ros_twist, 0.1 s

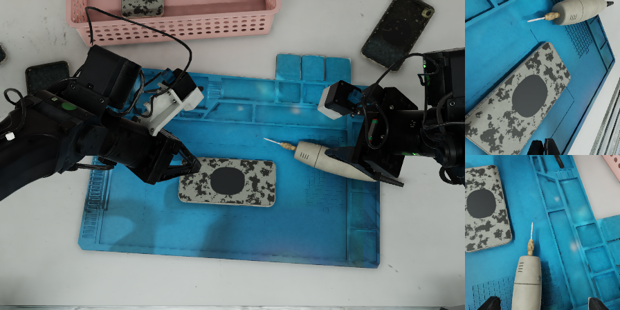R 284 -159 112, 30 63 -72, 94 -34 9, 59. L 244 50 81, -7 -71 -70, -57 -55 61, 0. Camera -5 -6 859, 32 0 -95, 0 -100 0

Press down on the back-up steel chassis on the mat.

right_twist: {linear: {x: -0.005, y: 0.010, z: -0.015}, angular: {x: 0.00, y: 0.00, z: 0.04}}
right_gripper: {position: 0.059}
left_twist: {linear: {x: 0.001, y: 0.022, z: -0.016}, angular: {x: -0.08, y: 0.22, z: 0.29}}
left_gripper: {position: 0.000}
